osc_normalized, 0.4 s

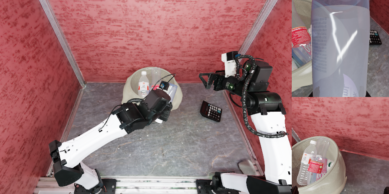R 366 -221 447, 84 43 -33, 39 -90 -18, 89. L 273 -27 350, 69 -45 -57, -50 -86 9, 43. Camera -112 55 880, 63 0 -78, 1 -100 0

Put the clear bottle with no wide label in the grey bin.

[-0.015, -0.031, -0.001, 0.000, 0.008, -0.005, -1.00, 0.185, 0.061, 0.241, -0.103, -0.123, 0.047, 1.00]
